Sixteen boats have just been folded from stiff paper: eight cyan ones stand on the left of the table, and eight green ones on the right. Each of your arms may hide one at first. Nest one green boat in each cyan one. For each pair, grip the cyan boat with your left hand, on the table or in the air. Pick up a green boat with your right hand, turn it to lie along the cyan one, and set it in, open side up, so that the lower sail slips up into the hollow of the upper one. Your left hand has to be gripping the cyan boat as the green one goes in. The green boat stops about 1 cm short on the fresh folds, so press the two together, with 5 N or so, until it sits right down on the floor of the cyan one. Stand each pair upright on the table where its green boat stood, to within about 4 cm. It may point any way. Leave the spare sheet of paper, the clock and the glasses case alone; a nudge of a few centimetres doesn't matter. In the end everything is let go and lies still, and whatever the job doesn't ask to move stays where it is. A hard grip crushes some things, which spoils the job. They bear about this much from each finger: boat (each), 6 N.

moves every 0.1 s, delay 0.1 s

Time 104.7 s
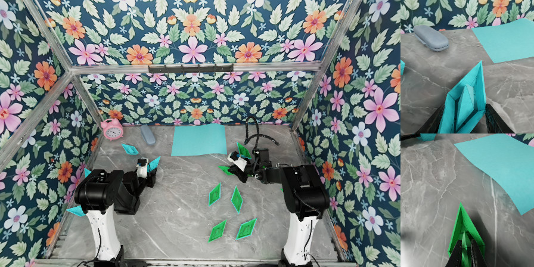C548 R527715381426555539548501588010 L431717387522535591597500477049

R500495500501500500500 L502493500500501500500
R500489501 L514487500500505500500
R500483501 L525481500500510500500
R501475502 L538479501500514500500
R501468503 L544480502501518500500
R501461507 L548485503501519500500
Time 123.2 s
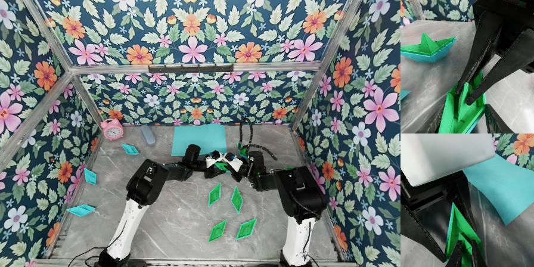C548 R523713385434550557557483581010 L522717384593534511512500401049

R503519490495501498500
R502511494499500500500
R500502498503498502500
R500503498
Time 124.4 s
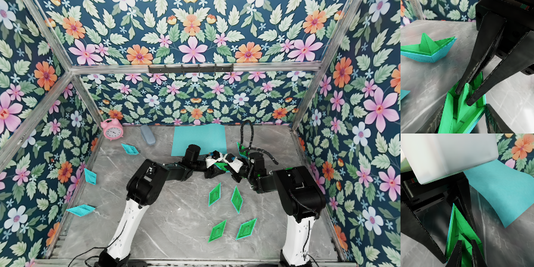C548 R523713385433546558556481580010 L522717384593534511511500401049

R500504498
R500504498
R501503499
R501503499
R501494499498500499530 L500499500500500500525
R500484499498500499530 L500497500500500500525
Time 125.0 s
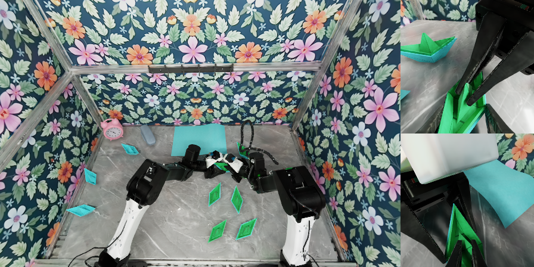C548 R523713385433547558556481581016 L522718384593535510511499401054

R506473498498501498518 L494485502502500499514
R512462497498503497500 L488470506505500497500
R518459497497504496500 L481455507507498496500
R523462498497504494500 L474444508507497495500
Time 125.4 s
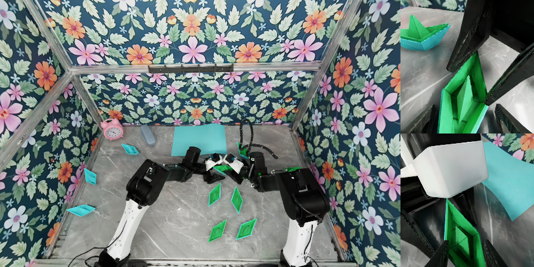C548 R524712381434553553555486582040 L520721381592540507511493401073

R527471498495505493500 L471433513509495494500
R522479497496504494500 L479434516511496493500
R522482494495504494500 L477437517512493493500
R524481494495504493500 L472444515511490494500
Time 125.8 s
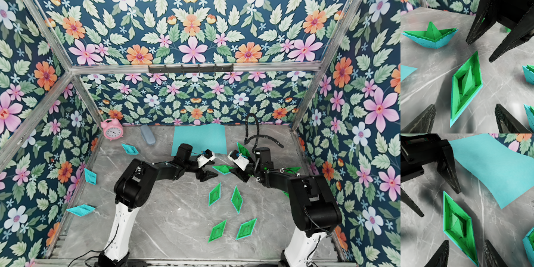C548 R531708379439561550557490582040 L511712381591541512517491402073

R528477495496505492500 L465448516510487494500
R523475498499504494500 L473449521512488494500
R527477494496504492500 L471450527514484493500
R534481490492504490500 L468454529514480494500
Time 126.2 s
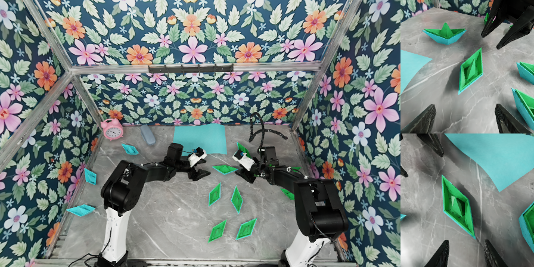C548 R537707376444570546559494581040 L501708381589542520526489404073

R542481487490505488500 L460459530514475494500
R545481484488504487500 L456457535515472494500
R545484479487503487500 L456455537517471494500
R544486477485503486500 L456453538517471494500
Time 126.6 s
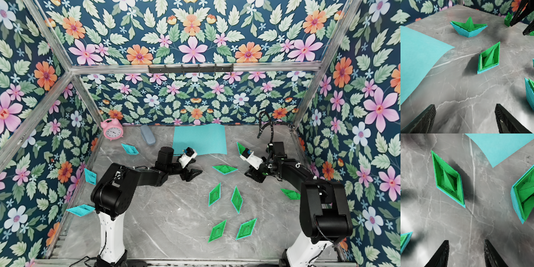C548 R549705372454580538562499578040 L489709383581545538546490412073

R544488475484502486500 L455452538518470494500
R544489474483502486500 L454452537518470495500
R545492473482501487500 L452452536518470495500
R545497471481501487500 L451452536518470495500
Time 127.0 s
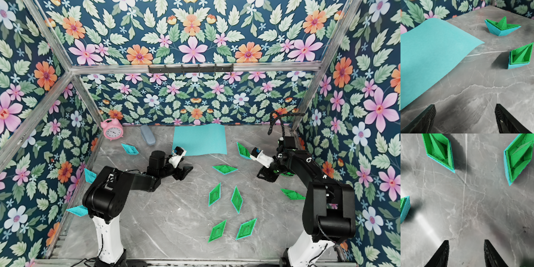C548 R562703367465590526565503576040 L476709388567546558568493427073

R545498469480500487500 L450451536518469495500
R544496469480500487500 L449452535518469496500
R544494470480499487500 L449451534518469496500
R544494470480499487500 L447451533518469496500
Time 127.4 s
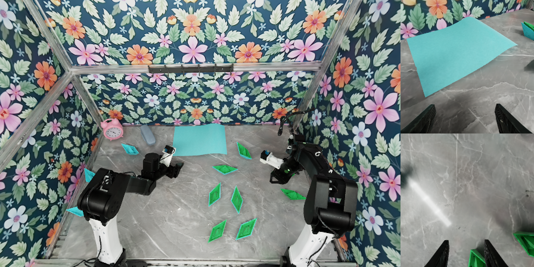C548 R576704361476597508567511574040 L462709393548546575585496447073

R544496469479499487500 L446451532518469496500
R544498468479498488500 L445451530518469496500
R539501470482498489500 L445451529518469497500
R535503473484498490500 L444452528518469497500
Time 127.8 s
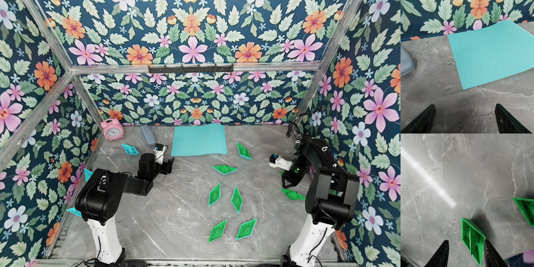C548 R589706355486598489568517571040 L448709398525545586596500472073

R524503480489498493500 L444453528518469498500
R516502487493498495500 L444453528518469498500
R509498492496498496500 L444453529518468498500
R506494494498499497500 L444456529518468498500
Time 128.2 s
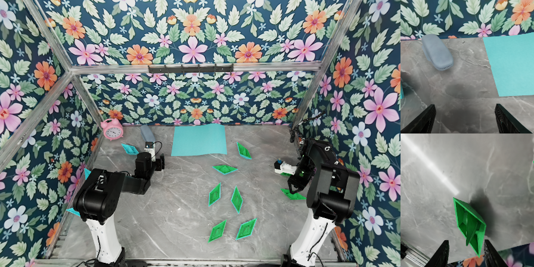C548 R595709350491597478568522570040 L434707402501543590600503498073

R504494495498499498500 L443463526516468499500
R503493495 L442470523514468499500
R503493495 L441473521513468499500
R503493495 L444473520513470499500
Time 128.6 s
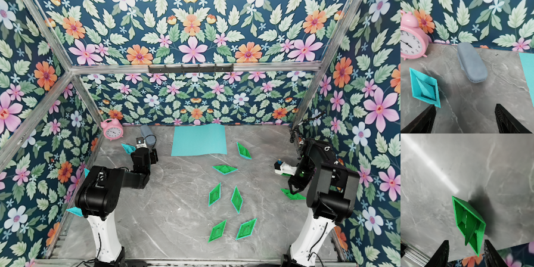C548 R596710350492597478568522570040 L420705407475538589597505525073

R503493496 L456473516513476499500
R502493498 L463476514513479499500
R502494499 L467478512512482499500
R501495500 L469479513512483499500
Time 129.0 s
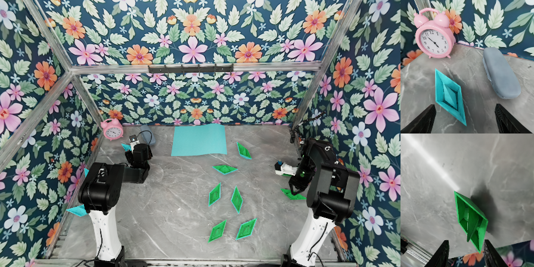C548 R596709349493597476568522570040 L409706410457537582590506544073

R501497500 L470478512512484500500
R500497501 L477475511513488500500
R500497502 L482476511513490500500
R500497502 L484477511513492499500
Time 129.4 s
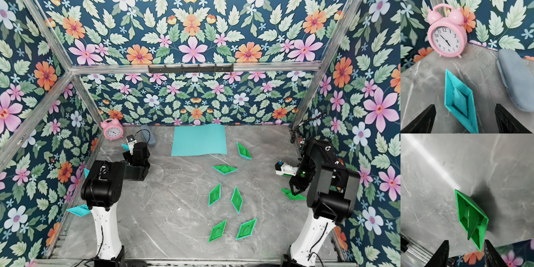C548 R596709348493597475568523570040 L404708411448536578585507553073

R500497502 L484478512513492499500
R500498501 L484478512513492499500
L484478512514492499500
L485477512514492499500
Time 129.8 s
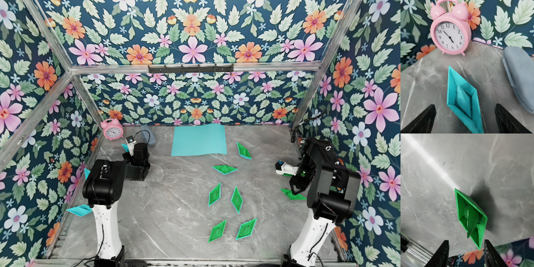C548 R597708348494597476568522570040 L402710411446537575583508556073

L486475512514493499500
L488470513515494499500
L489468513515495499500
L489468513515495499500
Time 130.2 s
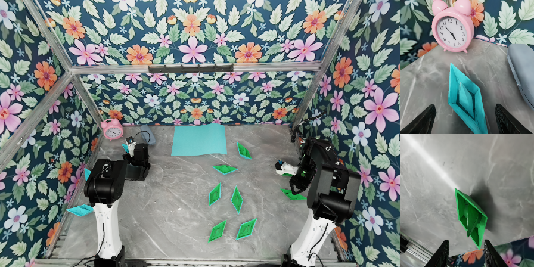C548 R597708348494597476568522570040 L401712411444537574582508557073

L489468513515495499500
L489468513515495499500
L491471511513496500500
L495479507510497500500
L499486504507499500500
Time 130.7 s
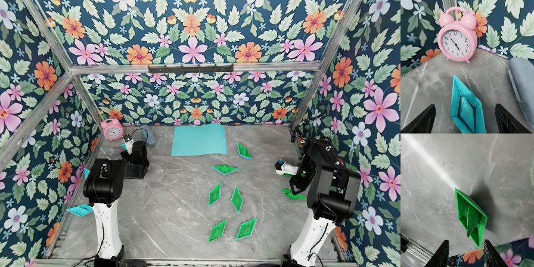C548 R597708348494597476568522570040 L399707413442532575579503561073

L500491503504500500500
L501495502
L501497501
L501498501
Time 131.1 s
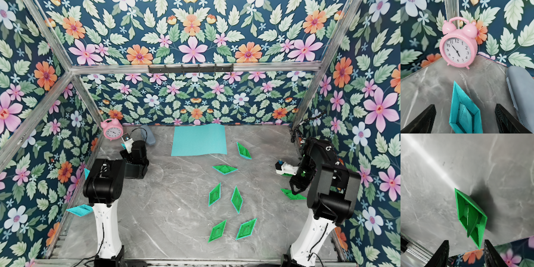C548 R597708349494597476568522570040 L398705414441528576579500562073

hold
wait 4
R499506500500500500480 L501509500500500500493
R499510500500500500480 L500517500500500500493
R499510500500500500489 L500517499
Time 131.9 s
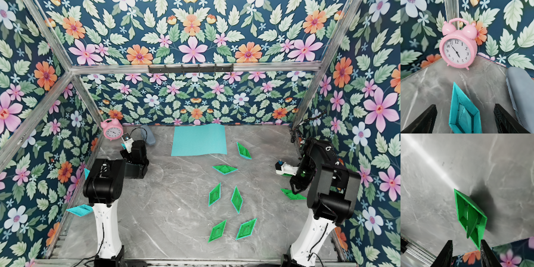C548 R596709348494597476568522570026 L398704414441527576579500562069

R500510502 L500523499
R500511503 L500523498
R500512502 L500523498
R499512501 L500523498
